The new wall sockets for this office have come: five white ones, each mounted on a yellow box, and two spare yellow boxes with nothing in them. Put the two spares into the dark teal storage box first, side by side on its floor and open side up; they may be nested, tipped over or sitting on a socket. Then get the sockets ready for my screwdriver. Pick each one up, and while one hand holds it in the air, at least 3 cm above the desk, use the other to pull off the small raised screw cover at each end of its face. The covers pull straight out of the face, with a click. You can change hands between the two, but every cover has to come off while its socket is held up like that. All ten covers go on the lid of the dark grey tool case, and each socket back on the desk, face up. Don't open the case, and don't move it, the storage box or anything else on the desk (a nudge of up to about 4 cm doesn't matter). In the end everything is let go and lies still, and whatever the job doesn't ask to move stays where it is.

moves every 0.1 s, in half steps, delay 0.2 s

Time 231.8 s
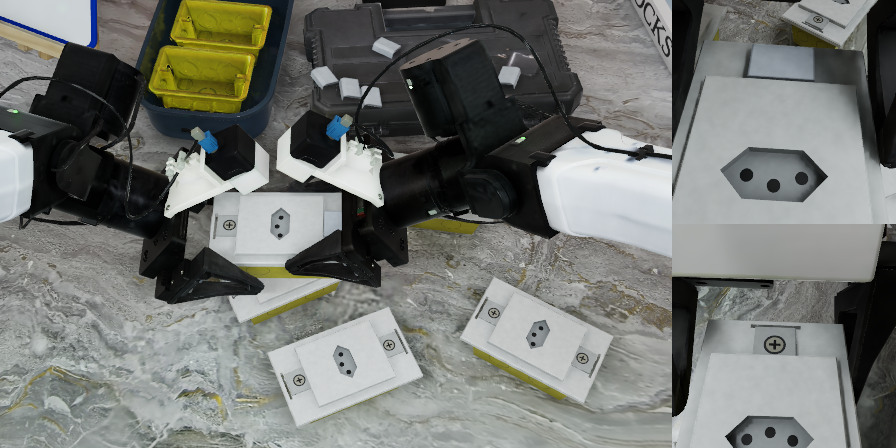C557 R488650349414551499499500600077 L481656348582557499503494400086

L505474503511502494500
L504484499505502496500
L503494497
hold
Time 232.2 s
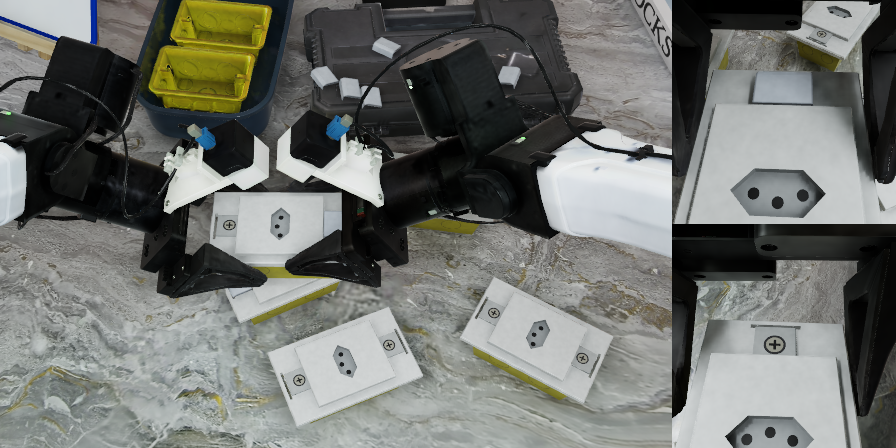C557 R488650349414551499499500600077 L482652348584555502503500400086

hold
hold
L500500500500500500460
L500500500500500500460
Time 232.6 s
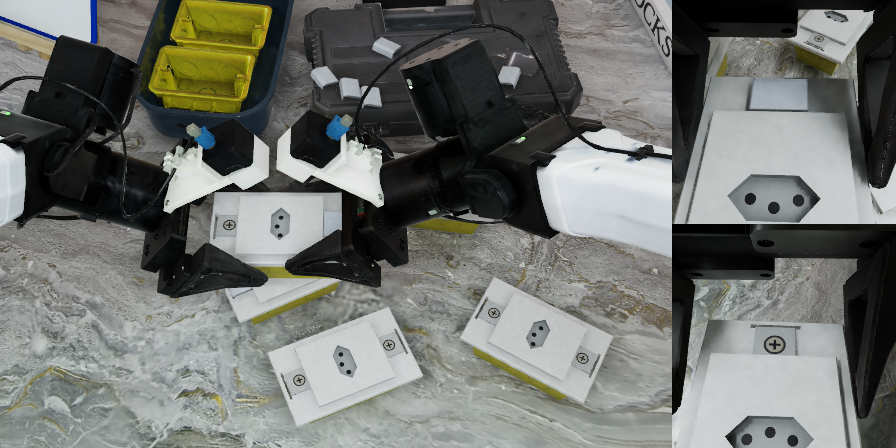C557 R488650349414551499499500600077 L482652348584554502502500400086

L500500497499500498460
L502500499499500498460
L502500499499500498460
R501502502502502499514
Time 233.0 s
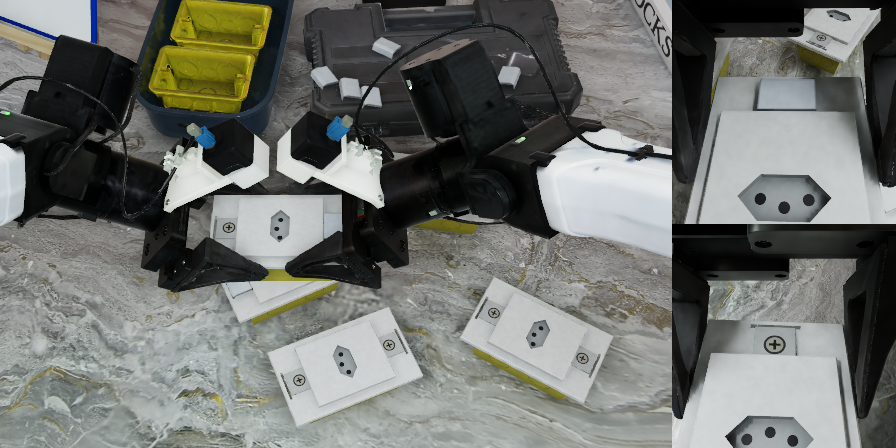C557 R487650348414550498498501600077 L482652348584555502502501400077

R501502502502502499513
R501502502502502499512
hold
R502502496
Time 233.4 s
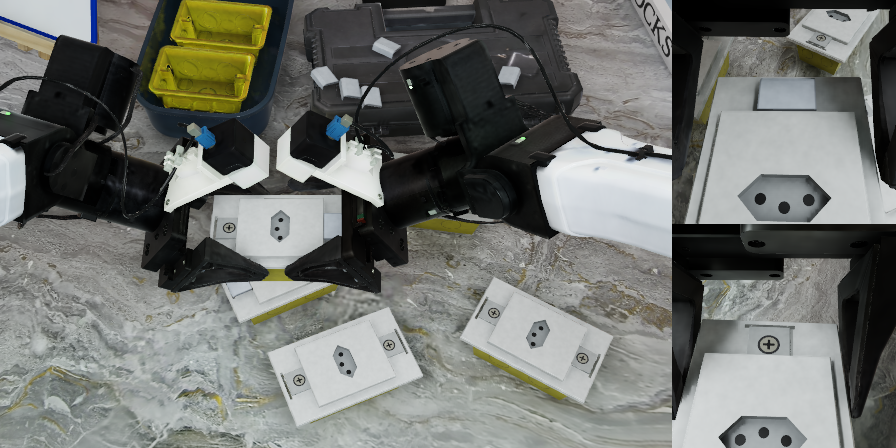C557 R487650349414551500500500600088 L482652348584555502503500400077

R502500496
R513482494
R525466490
R534452488497498497500
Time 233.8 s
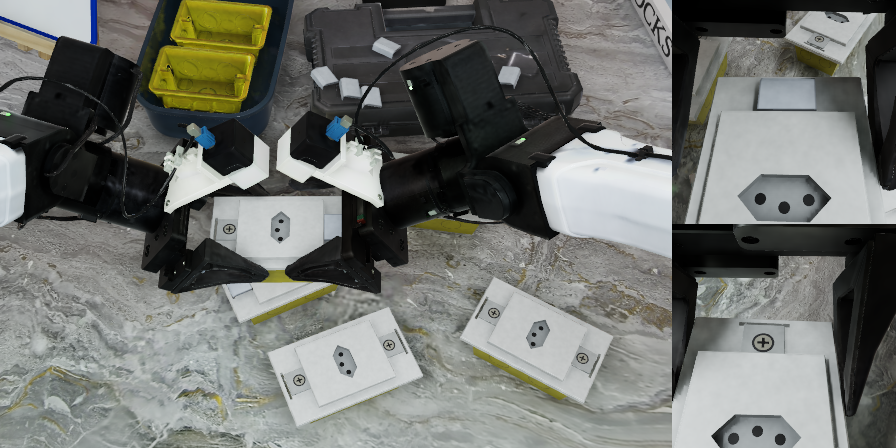C557 R488650349414551500500500600088 L482652348584554502503499400077

R539446488499498496500
R531458490498496491500
R524474491497494490500
R519488492496494485476
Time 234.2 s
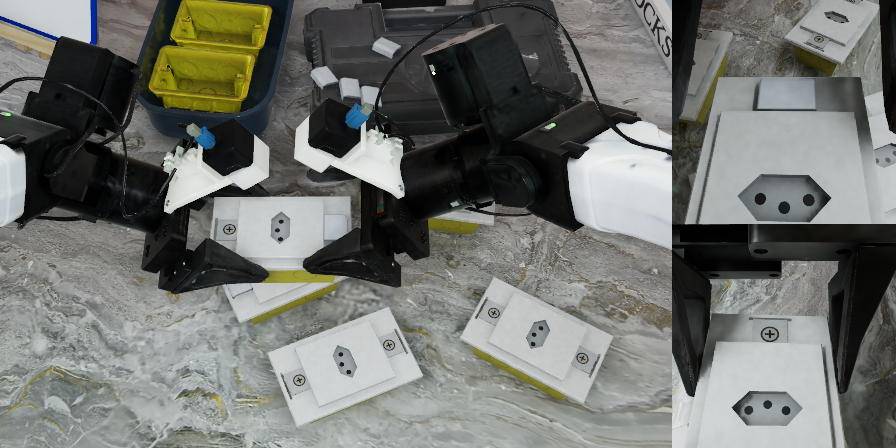C557 R493644348415553501501499600088 L482652348584554502503500400077

R521496493497496484476
R517502496497498484469
R517510499499498486482
R511516501498498488490
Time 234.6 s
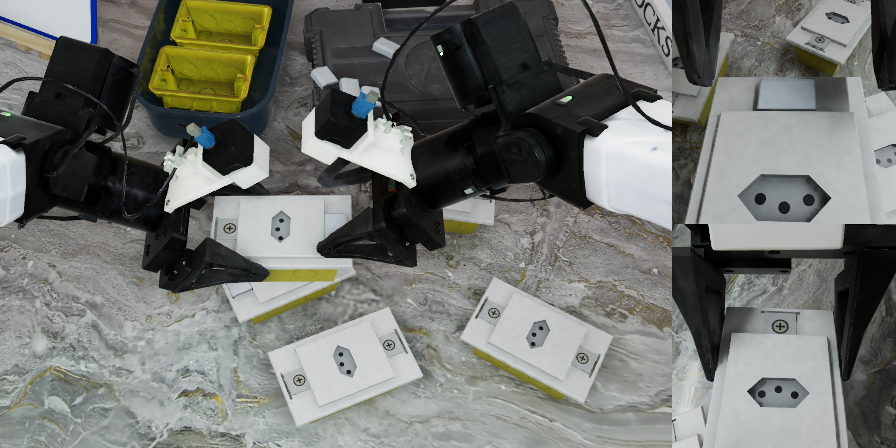C557 R495642347419558499499500600057 L482652348584554502503500400077

R505518503499498493500
R499520506
R498520504
R498526504
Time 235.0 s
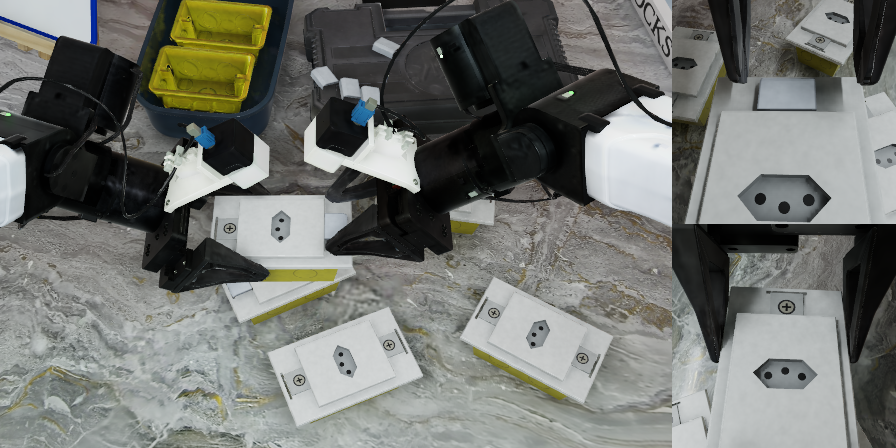C557 R496644346421561499499500600047 L482652348584554502502500400077

R497530503
R497534503
R497532503
R497524503
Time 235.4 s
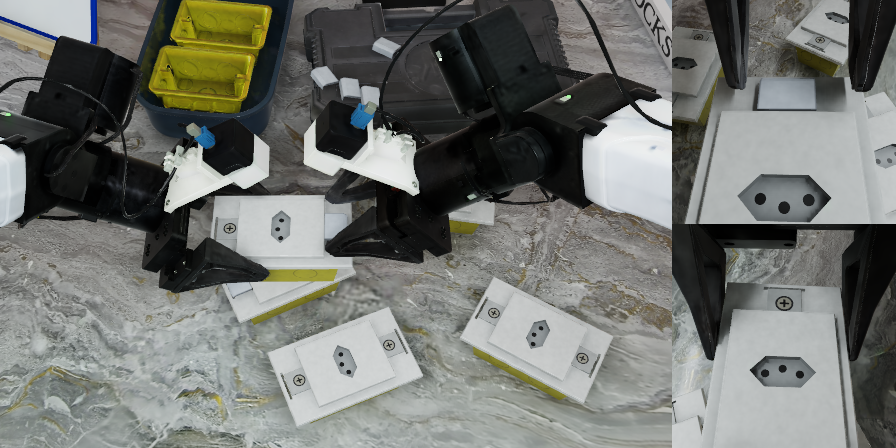C557 R496646347421561499499500600047 L482652348584554502502500400077

R497518503
R497516503
R498516501
R498516501
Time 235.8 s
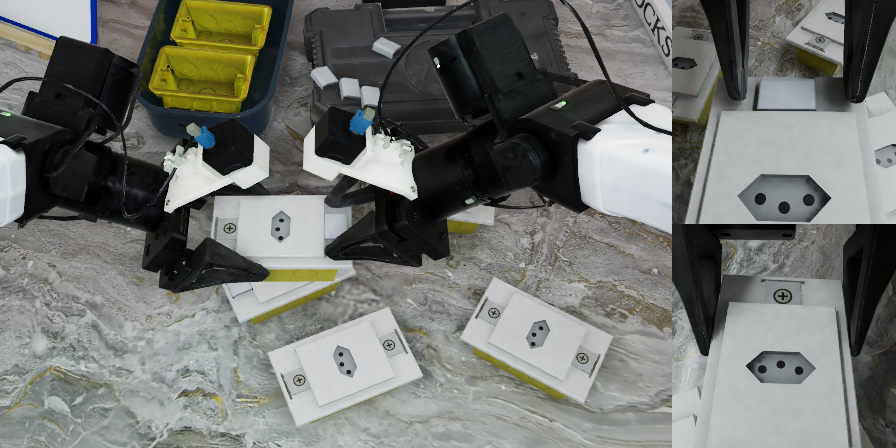C557 R496647347421561499499499600047 L482652348584554502502500400077

R498514501
R500510500
R500508500
R502506499 L501494502
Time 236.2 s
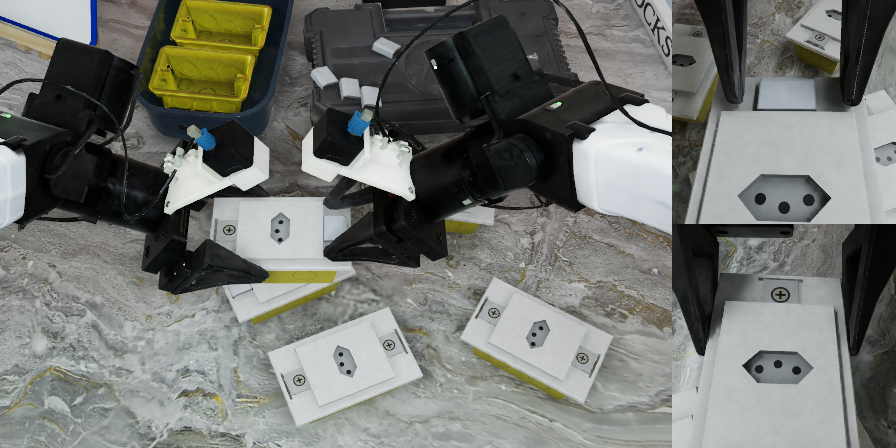C557 R496648347421561499499500600047 L482653348584555502503500400077

R502504499 L501494502
R502504499 L501494502
R502504499 L501494502
R502504499 L501494502
R503504500 L501494502
L501494502
L501494502
L503494500
L503494500
R502502499500502497460 L501494502
R502502499500502497460 L501494502
R500500500500502500472 L501494502
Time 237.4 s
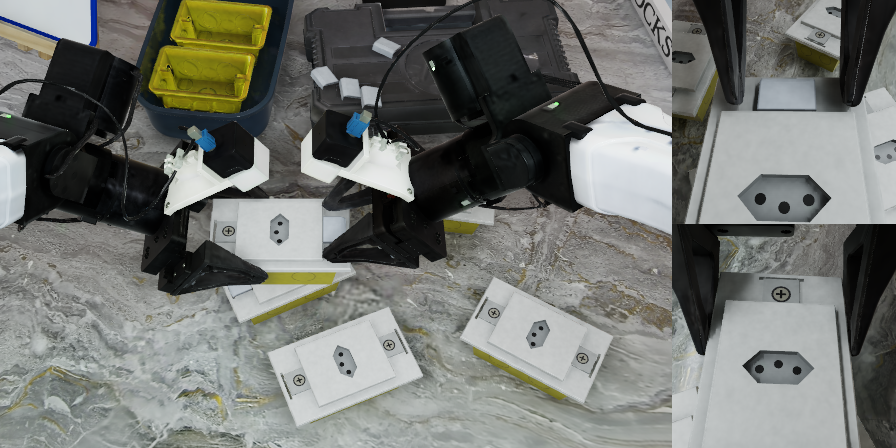C557 R496648347421561498498501600028 L482653348583555502503499400077

R503500500500500500475 L503494500
R502500499500500500475 L501494502
R500502497499500498475 L501494502
R500494500 L501494502
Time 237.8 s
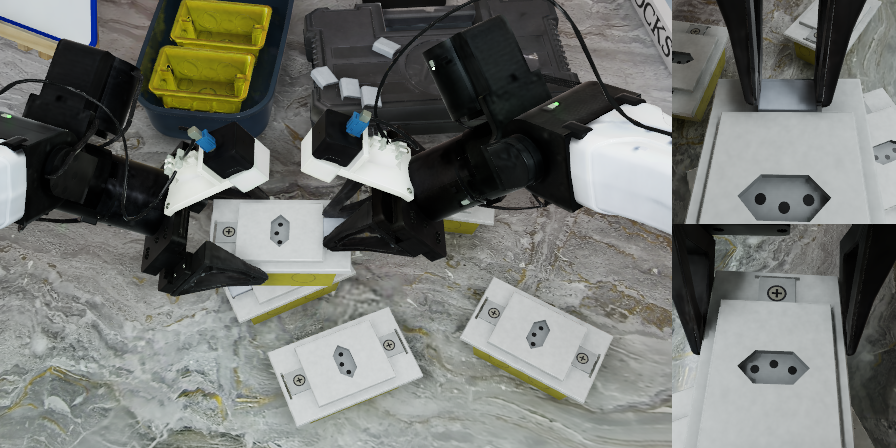C557 R496648347421561499499501600026 L482653348584555502503499400077

R501484504499502496490 L501496502
R501476504498502494490 L501496502
R501472504498502494490
R501472502498502494490 L499504498
R498470501499502496490 L497508497
R498466501499502496490 L495510497497500505490
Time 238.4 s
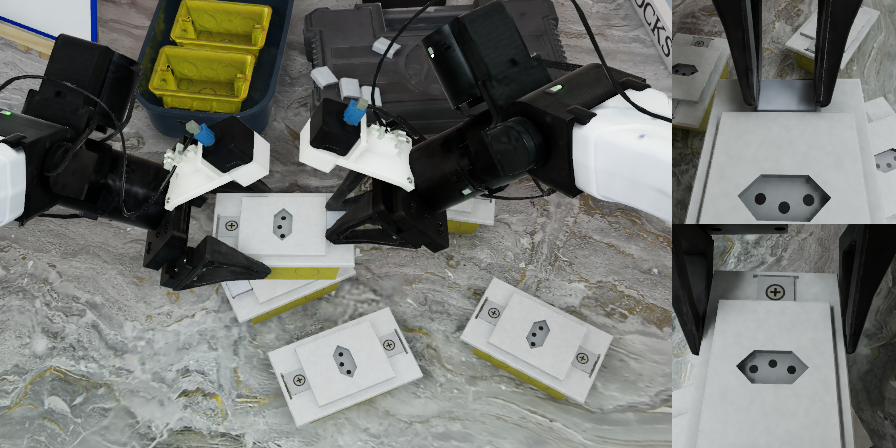C557 R497646348424565498500503600026 L483651348585552502502501400077

R497462503 L493514498498498507490
R495458504500502497490 L493516498496498508490
R494454502 L492522496496498511490
R494458502 L490522498496496511490
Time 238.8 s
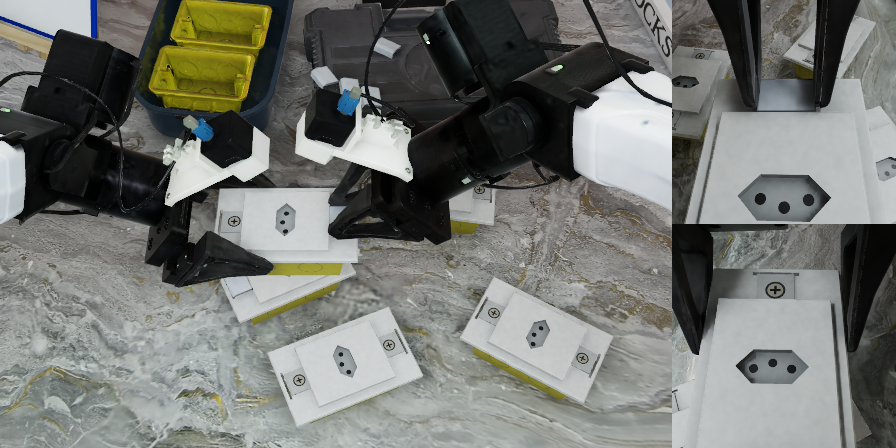C557 R497644348427568498501504600026 L484649348586550501500501400077

R494460502502502506490 L489524499496496511490
R493462504504502507490 L489526499496496511490
R493462504505500509490 L490524498498496510490
R490460503506500511490 L492522499498496510490
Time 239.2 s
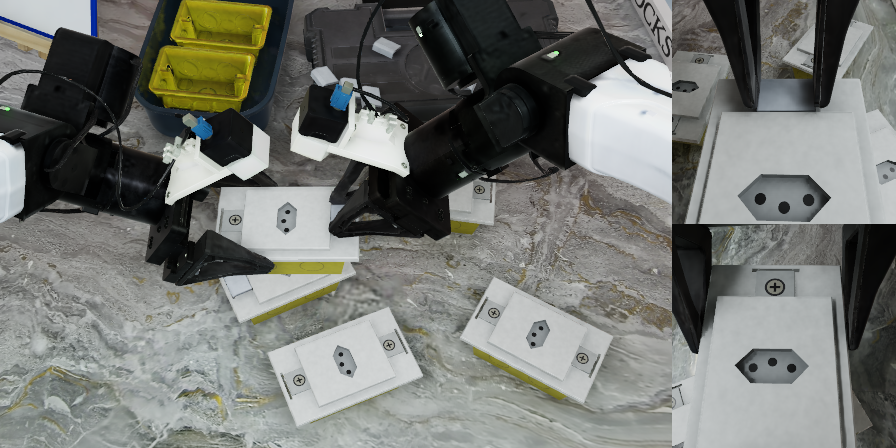C557 R497644347430571498502505600026 L484649348586550500500501400077

R490458503505498512490 L492520499496496508490
R490458503505498512490 L492520499496496508490
R490460503505498512490 L490520500496496508490
R490466503506498511490 L490520500496496508490
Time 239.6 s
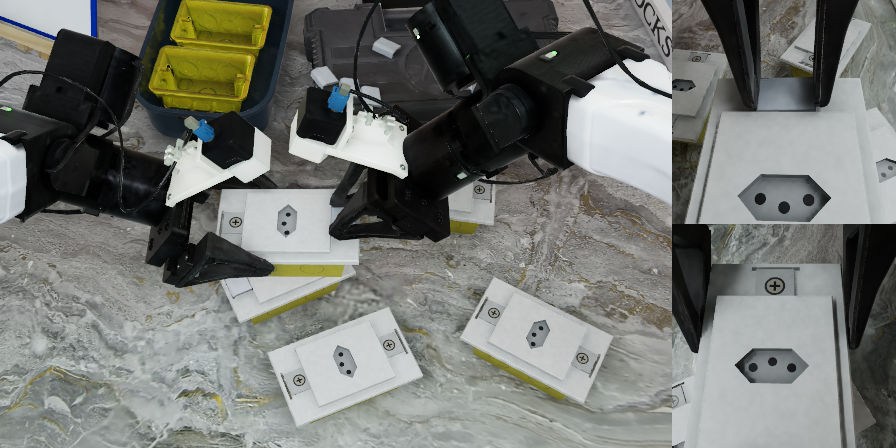C557 R497643347430572498503506600026 L484649348586550500499502400077

R493476501505498509490 L494512499
L507488505501500492490
R502510499 L512476508504502486490
R502516499 L514474507504502486490
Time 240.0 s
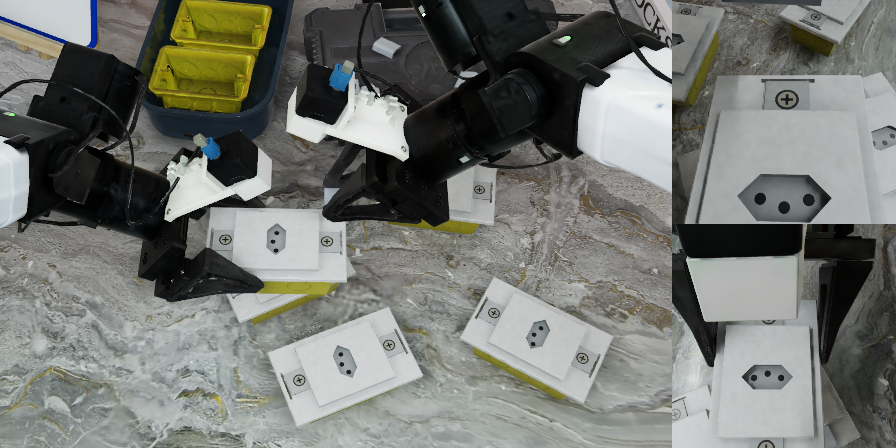C557 R496637348426568499501502600026 L481655347581559501503498400077

R503516500 L512476505503502487490
R502516499 L511478501501502489490
R502514499 L508482501501502492490
R502510499 L506488501501502494490
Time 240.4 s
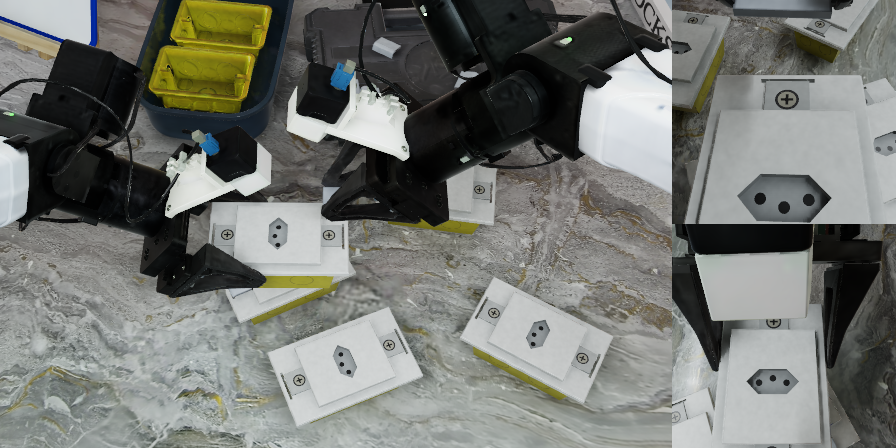C557 R496637348426567499501502600026 L482654348583556501502499400077

R501508502 L503492500
R501506502 L501494502
R501504502 L500496503
R501504502 L500496503
